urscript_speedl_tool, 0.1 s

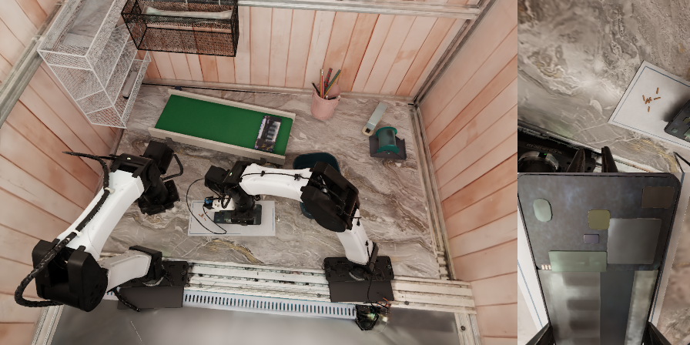R -41 908 328, 3 100 -1, 5 1 100, 70. L -267 820 312, 0 100 -1, 92 1 39, 14. Camera 942, 0 89 46, 100 0 0

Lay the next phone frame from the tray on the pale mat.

speedl(in_tool([-0.004, -0.002, 0.023, 0.00, 0.00, 0.00]), a=5) # right
rq_move(97) # right
speedl(in_tool([0.000, 0.000, 0.000, 0.00, 0.00, 0.00]), a=5) # left
rq_move(219) # left
